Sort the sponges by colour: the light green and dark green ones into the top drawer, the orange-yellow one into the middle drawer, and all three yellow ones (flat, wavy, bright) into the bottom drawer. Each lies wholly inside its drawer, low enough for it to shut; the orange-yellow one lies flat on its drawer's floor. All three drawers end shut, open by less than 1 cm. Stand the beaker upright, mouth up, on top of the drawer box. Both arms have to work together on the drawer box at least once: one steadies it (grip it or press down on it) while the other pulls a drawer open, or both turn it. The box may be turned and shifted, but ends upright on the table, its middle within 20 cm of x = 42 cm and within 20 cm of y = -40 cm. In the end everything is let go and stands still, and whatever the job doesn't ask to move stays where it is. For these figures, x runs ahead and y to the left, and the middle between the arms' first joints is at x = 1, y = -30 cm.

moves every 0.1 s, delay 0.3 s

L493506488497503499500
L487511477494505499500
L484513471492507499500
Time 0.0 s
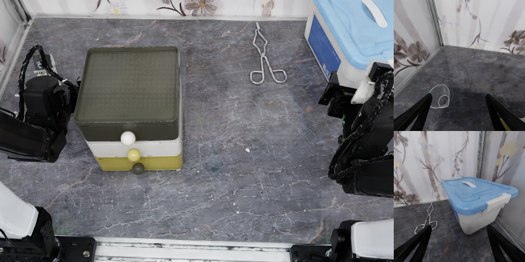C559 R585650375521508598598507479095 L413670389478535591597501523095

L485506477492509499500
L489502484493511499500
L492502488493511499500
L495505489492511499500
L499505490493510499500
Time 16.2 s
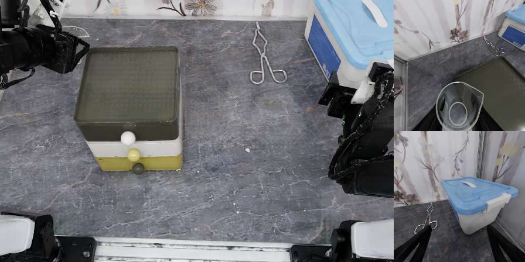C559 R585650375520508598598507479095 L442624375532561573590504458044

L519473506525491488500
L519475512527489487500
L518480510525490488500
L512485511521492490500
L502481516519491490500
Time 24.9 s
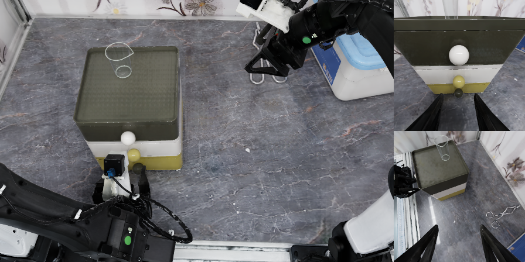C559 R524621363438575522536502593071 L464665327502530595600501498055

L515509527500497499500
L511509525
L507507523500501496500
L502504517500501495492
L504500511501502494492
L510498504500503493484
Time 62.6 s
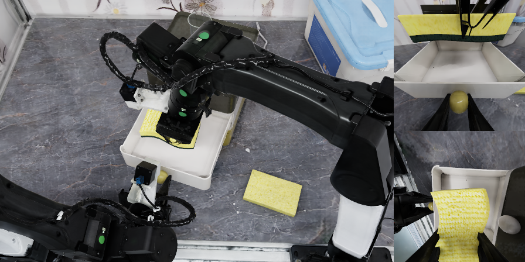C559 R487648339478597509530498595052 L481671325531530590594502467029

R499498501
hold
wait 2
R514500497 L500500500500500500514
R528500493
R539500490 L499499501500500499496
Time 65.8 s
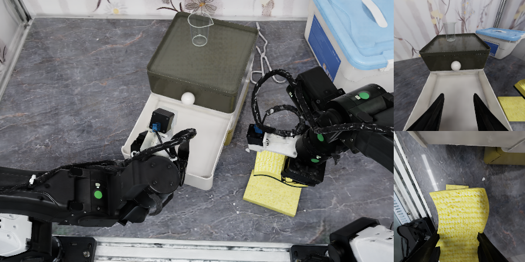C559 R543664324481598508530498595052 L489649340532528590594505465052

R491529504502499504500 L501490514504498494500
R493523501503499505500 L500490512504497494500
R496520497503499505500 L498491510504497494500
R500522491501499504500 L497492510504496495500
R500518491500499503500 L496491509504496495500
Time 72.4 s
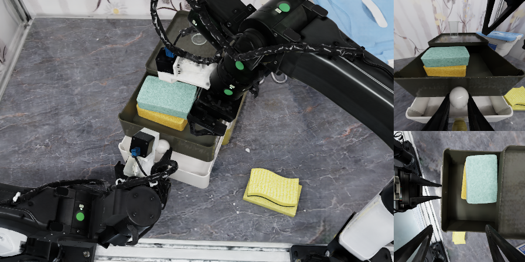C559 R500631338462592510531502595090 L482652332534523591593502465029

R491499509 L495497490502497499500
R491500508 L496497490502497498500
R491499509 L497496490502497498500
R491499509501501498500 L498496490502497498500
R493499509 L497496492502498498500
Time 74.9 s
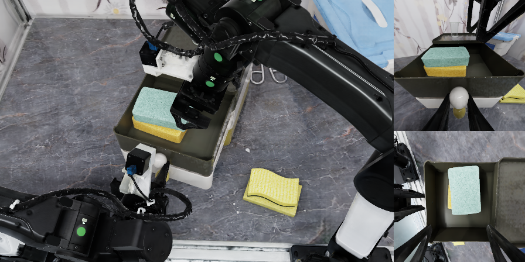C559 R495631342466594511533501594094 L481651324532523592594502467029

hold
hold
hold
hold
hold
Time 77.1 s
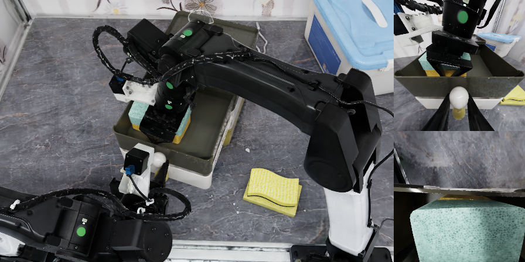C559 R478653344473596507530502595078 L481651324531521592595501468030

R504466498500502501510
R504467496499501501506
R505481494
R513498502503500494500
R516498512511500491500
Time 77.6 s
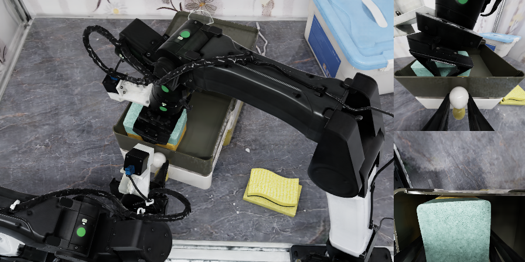C559 R476646344471595512533499594082 L481651324531521592595501468030

R514493518519500490500
R512488520524500490500
R510484520527499490500
R509480521529500491500
R511478522530500491500
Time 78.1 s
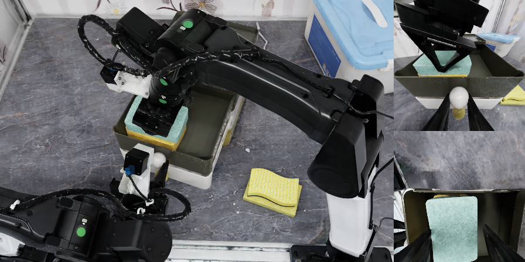C559 R478643345474595518533491594082 L481651324531521592595501468030

R512477522530501492500
R513478522529501493500
R512478523528501494500
R513483526524501495500
R512487529520501496500
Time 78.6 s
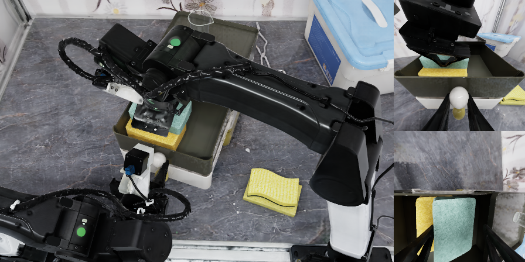C559 R479641351486587547527458587082 L481651324531521592595501468029

R513492529515501498500
R513495528511501499500
R516497527509502500500
R518499526508502501500
R515496518507501501500
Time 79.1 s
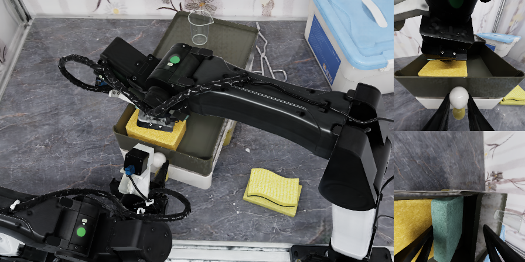C559 R480641357492577563521440577082 L481651324531521592595501468029

R512493511505501501500
R509485493499500502500
R508478477492501503500
R508473468488501505500
R505473468485501507500
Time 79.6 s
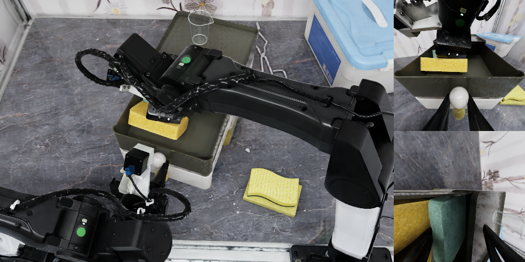C559 R483644363492574566522436574082 L481651324531521592595501468029

R504483471481501507500
R509492472479501507500
R510498473477501506500
R512505472476501505500
R512502474477501506500
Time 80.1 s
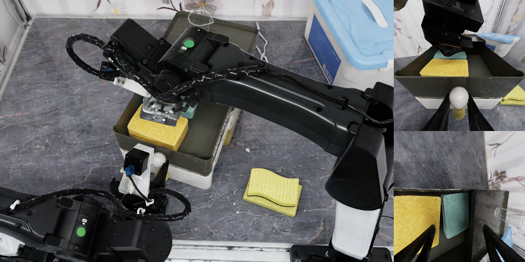C559 R482636355485582555527450582082 L481651324532521592595501468029

R510500480482501505500
R509498482485501505500
R508495484487501505500
R508493485488501505500
R509492487489501505500
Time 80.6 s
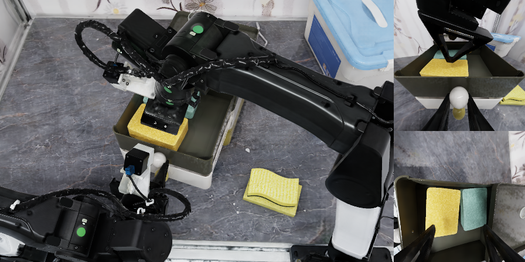C559 R483638347479592533530473592082 L481651324532521592595501468029

R510491488487501506500
R511491489486501507500
R512490490486501507500
R510489491490500506500
R508489491494500505500
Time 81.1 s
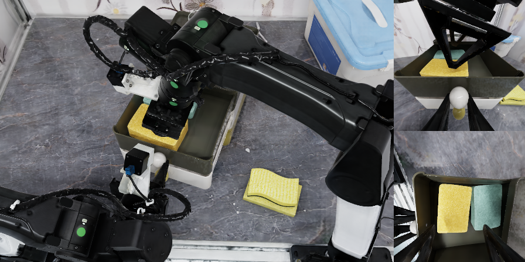C559 R483639342475595519531489594082 L481651324532521592595501468029

R507489492497499503500
R507489494
R508491495
R508491496
R507491498
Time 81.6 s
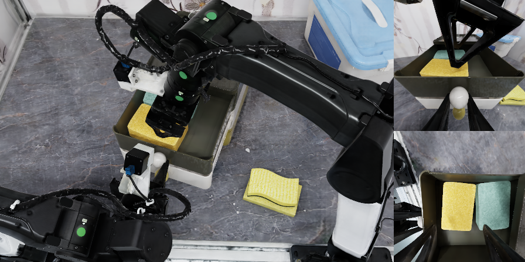C559 R484639341471595510532500595082 L481651324532521592595501468029

R505495499
R503500500
R501503500
R500503500
R500503500
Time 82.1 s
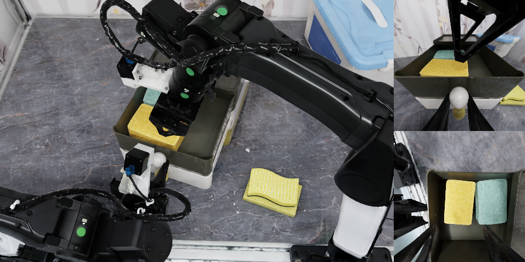C559 R486636340469594510532501595082 L481651324532521592595501468029

R500503501
R500503501
R500503501
R500503500
R499503500
R499503500
R499502500
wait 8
R486507504499501501500
R473514507497501501500
R474512508
R468510508498500503496
R466505507498500505500
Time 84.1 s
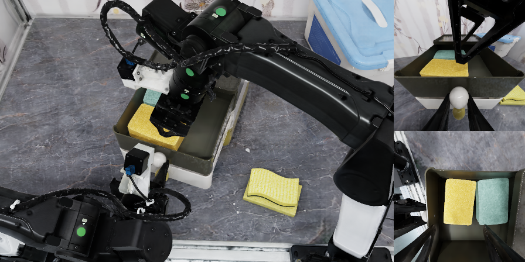C559 R486637340469595509532501595082 L481651324532521592595501468029

R471498505499500506500
R481497502499500505500
R490499499499500503500
R490501500500500503500
R491506500
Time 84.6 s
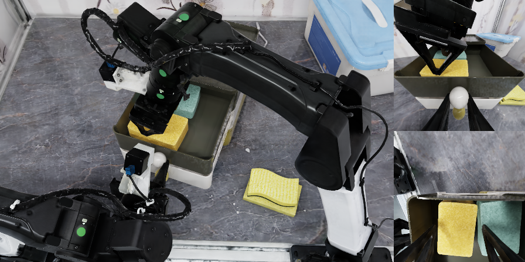C559 R475645345470595506533505594079 L481651324532521592595501468029

R492512499
R495517497
R497516497
R497508497501500503500
R496499497501500504500
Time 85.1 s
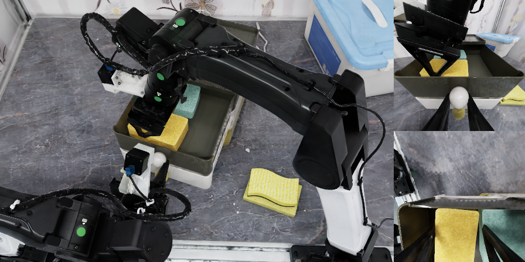C559 R474649345470595505533505594079 L481651324532521592595501468029

R496497497501500504492
R497496497500500503492
R498496496500500502484
R499496495499499502484
R499496494499499501487
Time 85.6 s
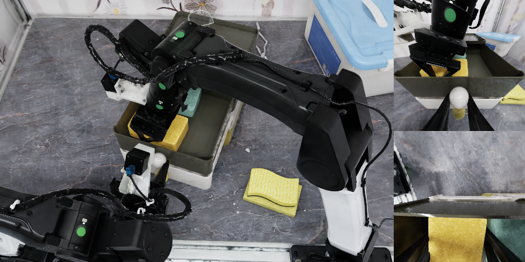C559 R474653346469595506533505594073 L481651324532522592594501467030

R500496494499499501494
R502473492499500504494
R505451491500500507494
R503427495502500509505
R498409503505501512500
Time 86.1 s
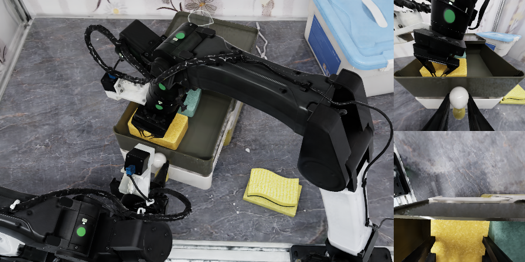C559 R473653345468595506533505594058 L481651324532522592594501467030

R500430504505501509500
R505468502
R510506500497501495500
R508511502497501494500
R504509504499501496500
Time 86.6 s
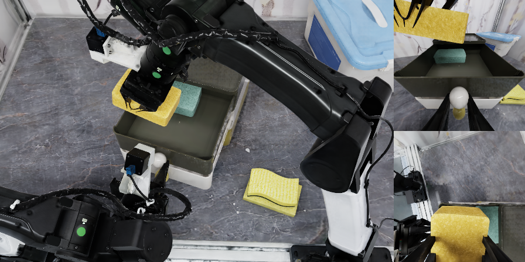C559 R471626344454588511531505595058 L481651324532522592594501467030

R501507505
R500504506
R500501506
R500498505
R500496505
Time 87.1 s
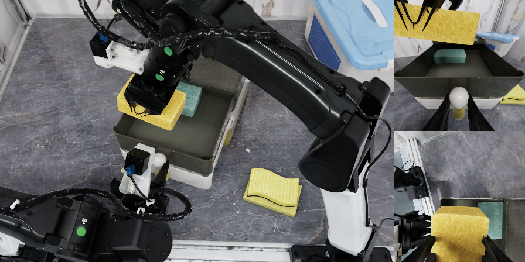C559 R473628343458591507531507595058 L481651324532522592594501467030

R500496504
R500497503
hold
hold
hold
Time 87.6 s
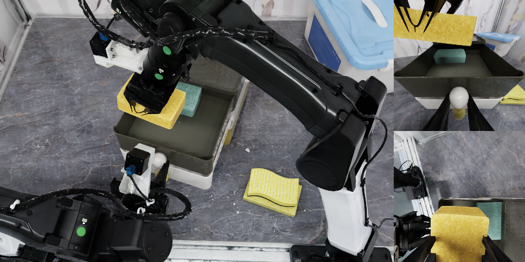C559 R473628344458591508532506595058 L481651324532522592594501467029

hold
R514501495 L499499500501500500490
R529500491500500501500
R536497489
R538485487502500505500 L506497509
R535480486504499508500 L513494518
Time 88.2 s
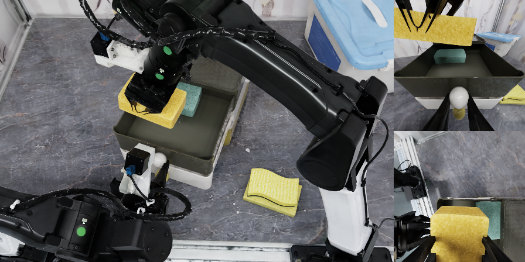C559 R475631344460591508532506594058 L481651324532522592594501467029

R538487483503498507500 L520492524
R527492486502498506500 L518495519
R526493487501498506500 L516499520
R528494486501497506500 L514501523
R537496483500498505500 L513503528499503500490
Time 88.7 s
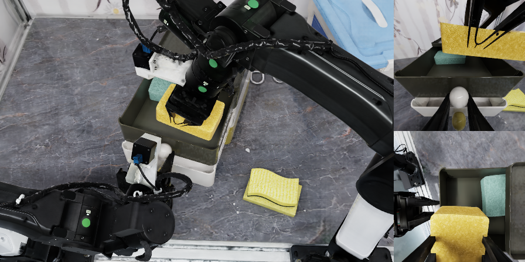C559 R492630338462592509535505594058 L484649329530521593595501469029

R527493485501498505500 L511504521499504500490
R527492484501497505500 L511505525499504500490
R530497482500497504500 L513507531499504500490
R527500484499497503500 L512507528499504500490
R528498483500497503500 L513507532499504500490
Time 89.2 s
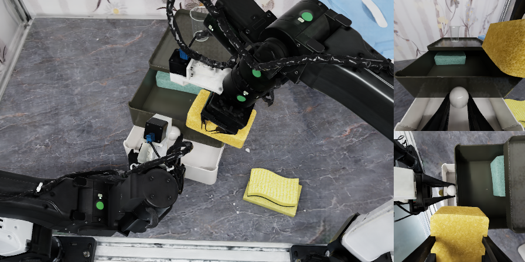C559 R505630334459591511535505594058 L488649338529521593595501470029

R527497482500496504500 L516506535499505500490
R522500484498497503500 L516505529499505500490
R522500484498497502500 L515505526499506500490
R520500484498496502500 L514506524498507500490
R521502484498497502500 L515506523498507500490
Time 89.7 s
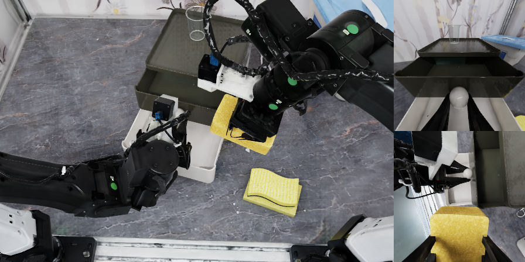C559 R516629331457590512535504594058 L490651351527521594596501472029

R519501484498497502500 L514506521498507500490
R513500485498496502500 L512507515498506500490
R508500488498496502500 L511506512498506500490
R504501489497497502500 L511506507498506500490
R502501489497497502500 L510506505498506500490
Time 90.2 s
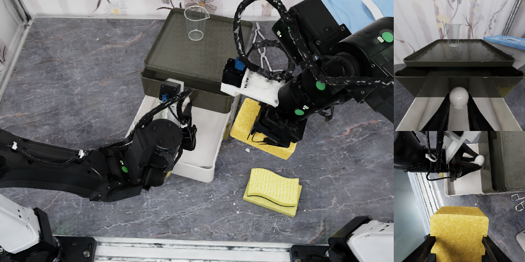C559 R524629329457589513535503594058 L492651359527521594596501472029

R500501489498498502500 L509506503498506500527
R500501490498498502500 L509505503498506500527
R500501490498498502500 L510506502497507500518
R500500492498499502500 L512513498496509502500
R499499494 L510517492495509503500
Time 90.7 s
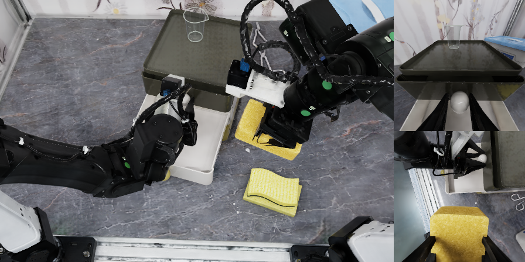C559 R525629328457589512534504594058 L492650362526519595596501474046

R499500497 L507517488495509503500
L503515481496508503500
L499515476496507504500
L498511474496507503500
L499509480496506502500
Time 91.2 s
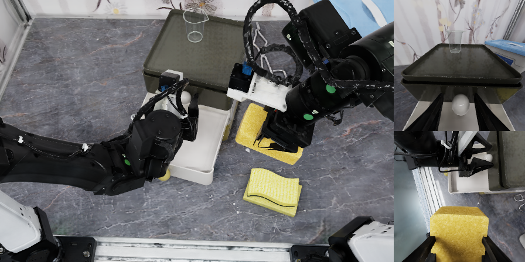C559 R525629326455589510533506594058 L492649363526518595596499474055

L499509483496505502500
L499513484496504503500
L500513482496504504500
L500512482496504504500
L500511483496504503500
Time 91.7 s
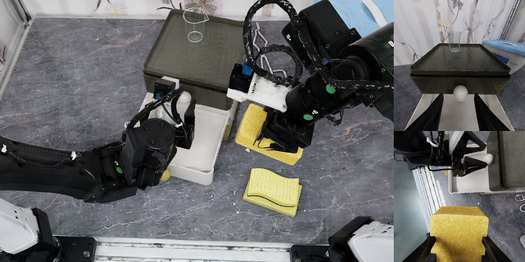C559 R525629326455589510533506594057 L491648358528518594596499472055

L499512483496504503500
L499513485495504503500
L499515488495504504500
L500515491496504504500
L501515492496505503500
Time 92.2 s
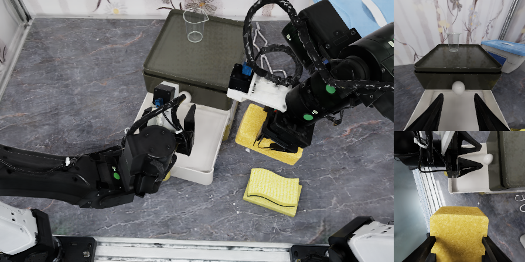C559 R525629326455589510533506594057 L491647354528517594596499471055

L501515492496505503500
L501515491496505503500
L502512492496505503500
L504507494497504501500
L503503497498503500500
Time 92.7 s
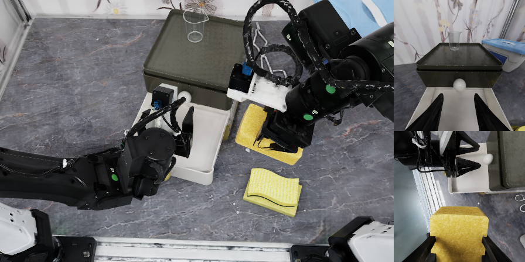C559 R525629326455589510533506594057 L490648353528519594596501472055

L502502499
hold
hold
hold
hold
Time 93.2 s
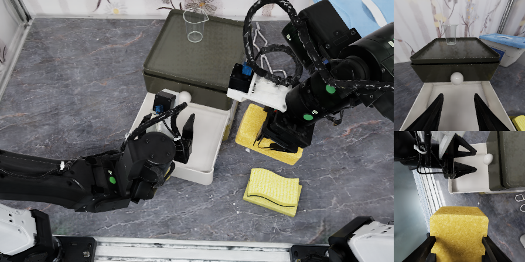C559 R525629326455589510533506594057 L490651352531522592595501468055

R487504506500499499500 L491502489
R474508512500499498500 L483506478499498500500
R463511518500499497500 L477508470498498501500
R467505521 L479506477499496501500
R465501522505501500500 L478505477498494502500
R462501520505501501500 L478506473498494503500
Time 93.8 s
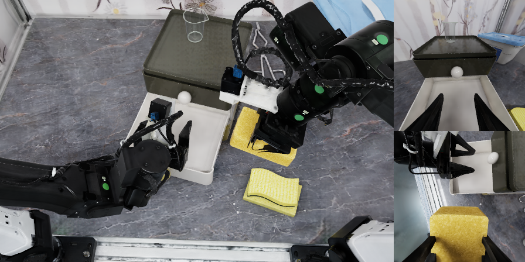C559 R521632326457590505531509595057 L488652347534523591594500465055

R456504519504500500500 L477505468497494504500
R467503516504501500500 L478505479498493504500
R467503517504501500500 L479503481499492505500
R465502517504501500500 L482496478499491505500
R456504519504500500500 L485488471499492503500
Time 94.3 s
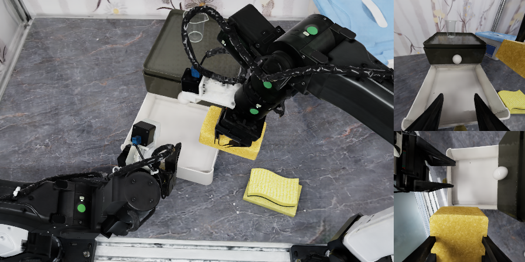C559 R508638332462592503530509595057 L483652334536526590593498464055

R453510519503500499500 L487492474500492502500
R455512519503500499500 L485504482502491504500
R455511519503500499500 L485512486503491506500
R466505516503500500500 L489506492504493504500
R469511514503500501500 L495503494504494501500
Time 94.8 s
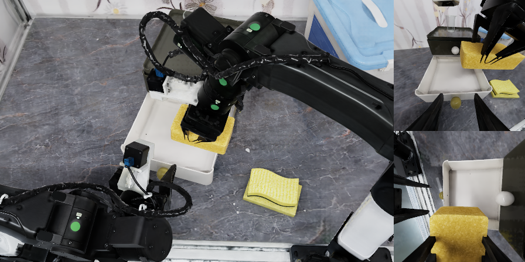C559 R494643337466594502529509595057 L481651322534532589594497466055

R473519513503500501500 L498505496504495499500
R474521512503500501500 L501506496505497500500
R477529511503500501500 L502508498505498501500
R482534510504500502500 L503509501506499500500
R487526507503500502500 L502506502506499501500
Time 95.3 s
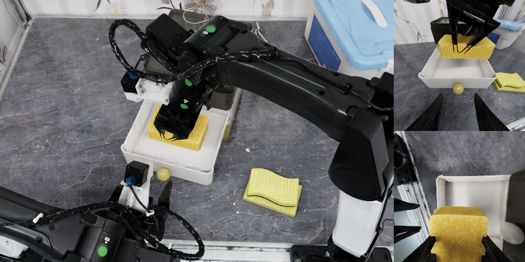C559 R484649341468595501529508595057 L479658317528535590596499471055

R492532505503500501500 L500506503506499502500
R493535504503500502500 L498506504506500502500
R495532502503499502500 L497505504506500502500
R496523502503499502500 L496503504506500503500
R493512503504499504500 L498500504506500504500
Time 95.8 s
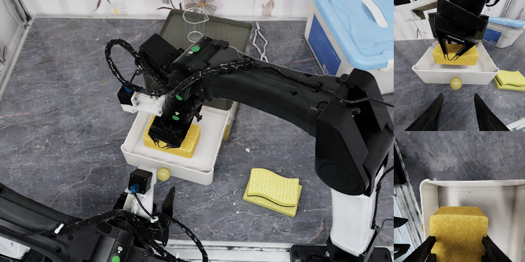C559 R480662343469595501529508595057 L480663316527535590596497473055

R494506503504499504522 L497499504507500504500
R496502502503499503522 L496499504507500505500
R494497502504499503513 L496498504507500505500
R496497501503499502500 L497497504507500505500
R500487498 L497497504507500505500
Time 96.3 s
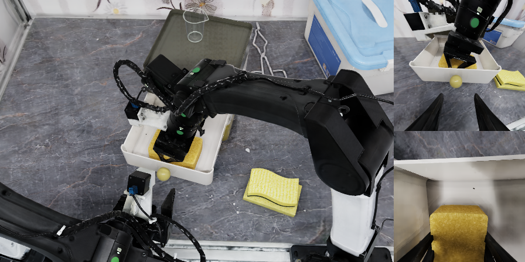C559 R482671342469595501529508595072 L480665316528535589596494473055

R504478495 L496497505507500506500
R507464495 L497497504506500505500
R509456495 L497497503504500504500
R507457497 L498498502503500503500
R504461500 L498499501
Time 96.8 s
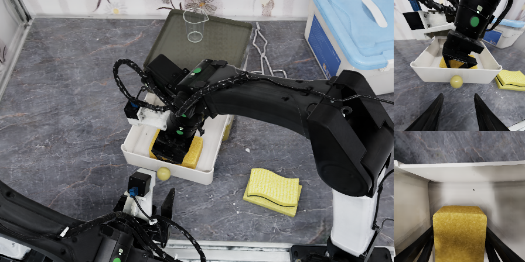C559 R482670342468595502529507595078 L480665316527533590596497472055

R503468501
R503472502
R502476503
R502480502
R502483502
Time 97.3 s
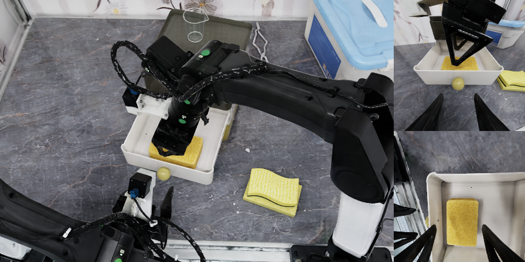C559 R483658341467594503529507596078 L479665317526530592596501472055

R501485502
R501485503
R500486504
R500490504
R500494504
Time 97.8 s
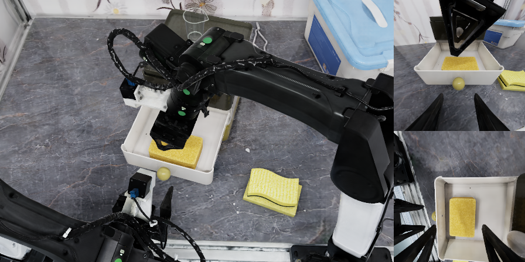C559 R483652341467594503529507596078 L479665317526530592596501472055

R501498503
R501499503
R500499504
R500499504
R499499504
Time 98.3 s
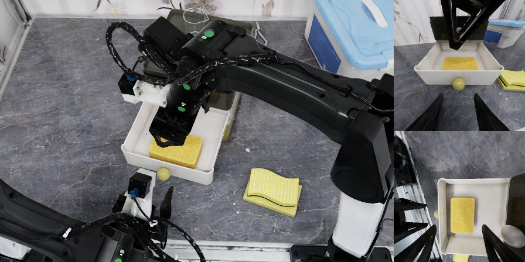C559 R483649341466594503529507596078 L479665317526530592596501472055

R500500504
R500501502
hold
hold
hold
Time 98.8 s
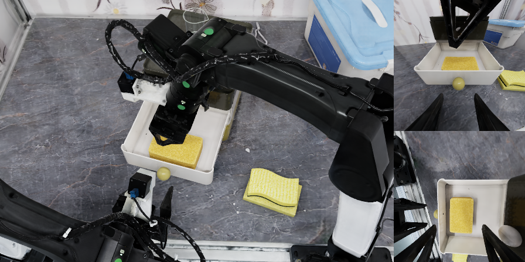C559 R483648341467594504528506596078 L479665317526530592596501472055

hold
R514500496501500499492
R529501492501500497492
R541502488502500496488
R546496485504500497484 L509500508
R546492484505500499484 L518500516
R545494483505499498487 L525499522
